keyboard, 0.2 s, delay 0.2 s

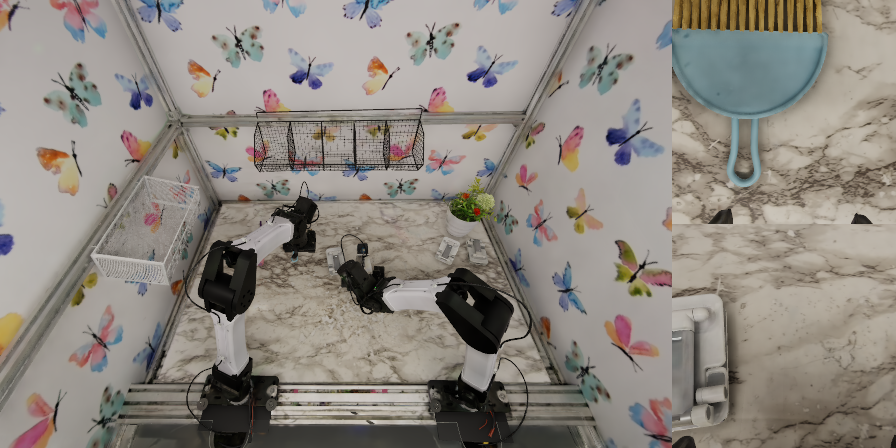R 70 810 489, -1 59 81, 100 0 2, 89. L -130 792 573, -3 93 36, 100 3 0, 55. Camera 881, -1 76 65, 100 2 0

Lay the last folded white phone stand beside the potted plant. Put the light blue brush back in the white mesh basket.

R> a16 f1 s2 q2 L> a8 w1 k1 x1
